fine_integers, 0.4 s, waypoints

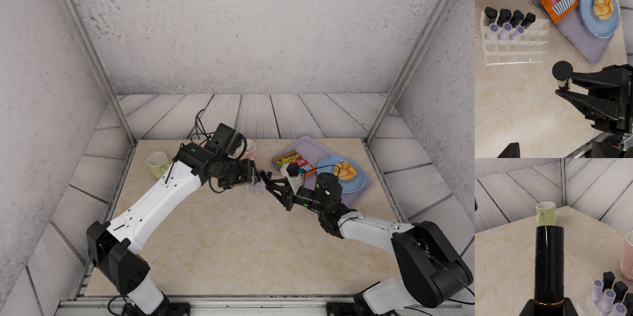R 338 -46 209, 48 86 -15, 86 -50 -10, 19. L 306 27 284, 31 -54 -78, -18 -84 51, 51. Camera -135 61 887, 66 0 -75, 0 -100 0
33755,-4627,20860,-17410,-9052,-14040,1912,30624,2746,28363,25256,-1093,4757,5132

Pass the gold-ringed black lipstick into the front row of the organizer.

35531,-3804,23030,-16473,-9153,-14663,0,30680,1854,28338,25144,-1318,4294,5185
